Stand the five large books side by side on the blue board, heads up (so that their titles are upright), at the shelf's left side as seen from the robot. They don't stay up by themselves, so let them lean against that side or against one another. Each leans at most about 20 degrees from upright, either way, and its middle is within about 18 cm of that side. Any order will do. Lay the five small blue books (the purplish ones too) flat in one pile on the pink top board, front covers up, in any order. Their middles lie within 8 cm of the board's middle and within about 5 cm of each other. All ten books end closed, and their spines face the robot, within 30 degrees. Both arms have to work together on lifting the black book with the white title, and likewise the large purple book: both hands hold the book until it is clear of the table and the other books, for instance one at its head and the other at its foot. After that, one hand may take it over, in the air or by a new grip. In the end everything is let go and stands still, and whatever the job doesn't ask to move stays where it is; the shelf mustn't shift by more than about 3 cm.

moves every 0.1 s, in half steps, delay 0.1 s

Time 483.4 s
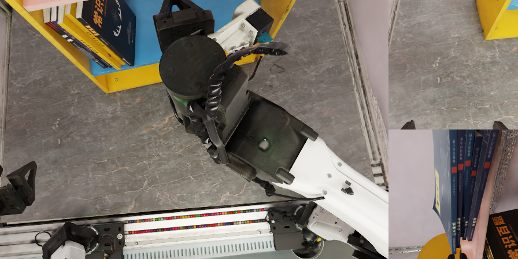C580 R494579310477512597502599488006 L409632253493571570600500510066

R496504501
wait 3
R505498473500500500514
R513496442500500500514
R516490438502500502508
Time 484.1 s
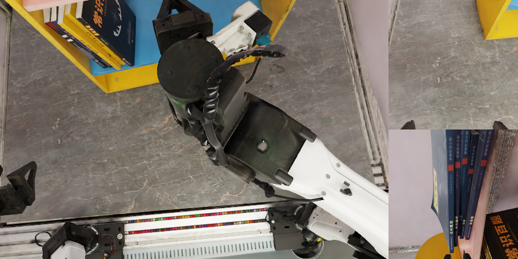C580 R493581307476513596504599487019 L409632253493571570600500510066

R549488450501500496500
R575500469498500490500
R589518475496498480500
R564514483497498482500
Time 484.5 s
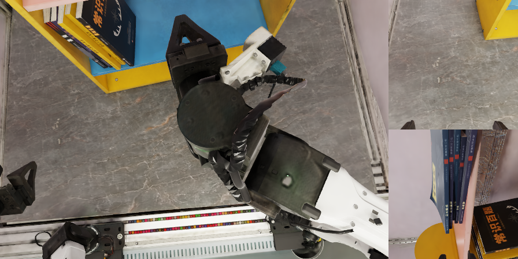C580 R499581299474513596505599487019 L409632253493571570600500510066

R558520485496494478512
R558530483493490477512
R571546478492488471507
R554528483494490479500
